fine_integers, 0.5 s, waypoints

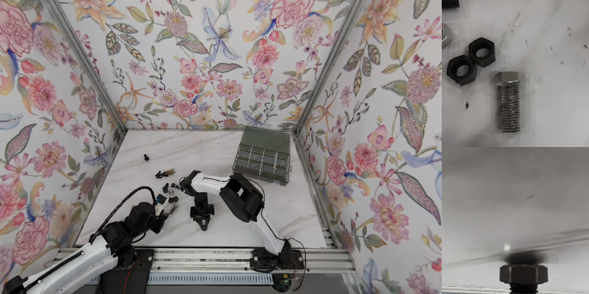R 123 3 38, -57 -7 -82, 14 -99 -1, 16. L 170 183 60, 59 -35 -73, -51 -86 0, 30. Camera -135 -69 899, 64 0 -77, 0 -100 0
12278,293,3800,29564,2145,-9292,1554,17023,18297,6014,26541,-7304,10473,2973

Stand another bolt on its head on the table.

12164,257,4532,29554,2147,-9312,3594,19999,16399,5486,26189,-7166,11001,3958
